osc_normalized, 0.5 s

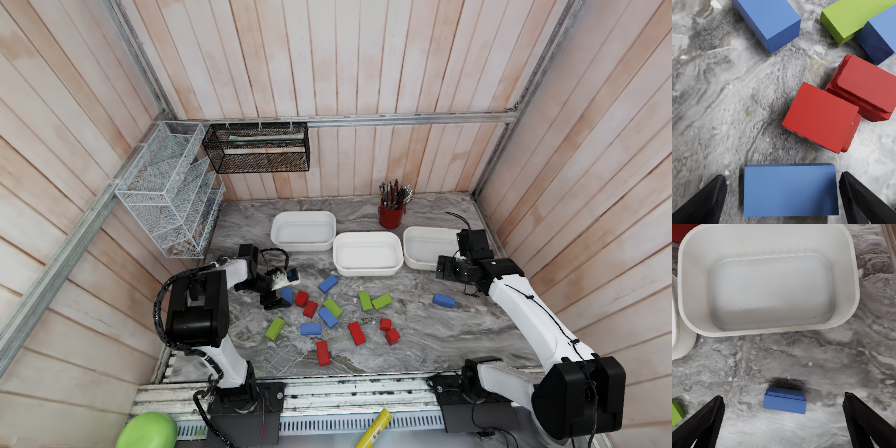R 290 -306 150, 52 -11 -85, -23 -97 -1, 88. L 296 219 25, 8 -57 -82, -99 -13 -1, 81. Camera -121 48 897, 63 0 -78, -3 -100 -2

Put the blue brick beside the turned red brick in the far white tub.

[-0.118, 0.035, -0.199, 0.128, 0.430, -0.103, -0.84, 0.002, 0.002, 0.004, 0.007, 0.000, 0.003, 0.55]
